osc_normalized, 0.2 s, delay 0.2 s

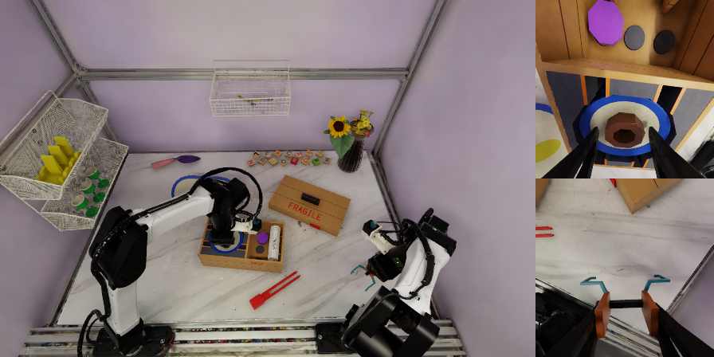R 167 -391 127, 23 15 -96, 52 -85 -1, 63. L 281 61 87, 2 0 -100, -100 1 -2, 60. Camera -125 -61 881, 63 -2 -77, -2 -100 0

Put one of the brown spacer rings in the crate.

[-0.004, 0.002, -0.001, 0.006, 0.004, 0.000, -0.30, 0.000, 0.000, 0.000, 0.000, 0.000, 0.000, 0.27]
